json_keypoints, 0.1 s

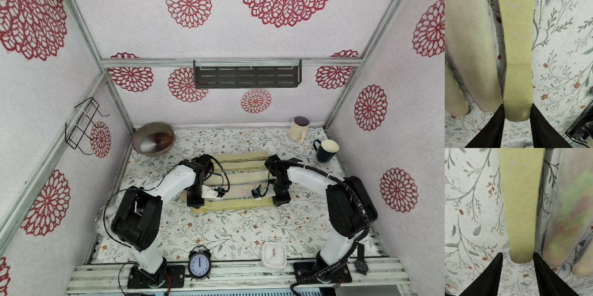R 281 -179 36, -2 -1 -100, 100 8 -2, 49. L 260 167 64, -3 2 -100, -100 -7 3, 35. Camera -119 70 892, 63 -2 -77, -3 -100 0
{"right": {"points": [283.2, -178.3, 155.5, 246.6, -182.1, 36.3, 315.0, -176.6, 34.8]}, "left": {"points": [263.7, 164.7, 183.9, 232.5, 165.3, 64.9, 287.3, 169.0, 63.2]}}

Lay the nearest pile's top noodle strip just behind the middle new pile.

{"right": {"points": [285.1, -177.6, 150.7, 250.0, -181.3, 30.9, 319.0, -175.1, 30.5]}, "left": {"points": [261.1, 162.6, 194.1, 236.7, 162.1, 74.5, 280.8, 165.5, 73.7]}}
